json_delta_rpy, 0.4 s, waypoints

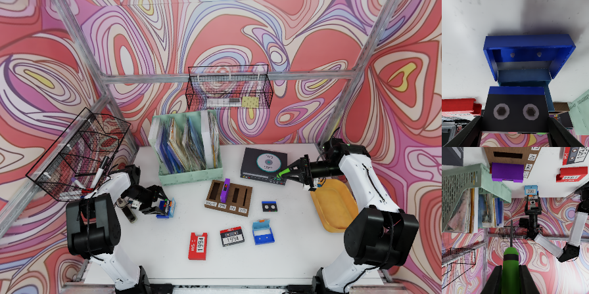R 335 -211 268, 18 88 -43, -98 19 -2, 15. L 310 287 79, 5 -52 -85, 100 -1 6, 65. Camera -89 3 843, 70 3 -71, 1 -100 -3

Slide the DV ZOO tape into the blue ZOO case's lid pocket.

{"right": {"position": {"x": -0.2, "y": 0.1, "z": 0.0}, "rotation": {"roll": 0.0, "pitch": 0.0, "yaw": -0.1}, "grip": 0.00}, "left": {"position": {"x": 12.5, "y": -7.8, "z": 6.1}, "rotation": {"roll": -3.2, "pitch": -2.6, "yaw": 0.1}, "grip": 0.28}}
